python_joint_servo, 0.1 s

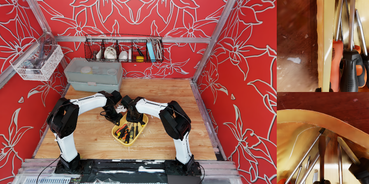R joints 48 113 81 -49 2 54, 280 -23 43, 13 7 -99, -12 -99 -9, 4. L joints -32 107 74 -58 20 3, 248 84 60, -20 -26 -94, -54 -77 33, 5. Camera -158 -47 850, 66 0 -75, 1 -100 1
right.servo_j([0.843, 1.981, 1.409, -0.856, 0.030, 0.934])
right.gripper.move(0.004)
left.servo_j([-0.557, 1.861, 1.285, -1.014, 0.343, 0.049])
left.gripper.move(0.005)

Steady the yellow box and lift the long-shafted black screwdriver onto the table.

right.servo_j([0.849, 1.940, 1.530, -1.003, 0.026, 0.947])
right.gripper.move(0.000)
left.gripper.move(0.000)
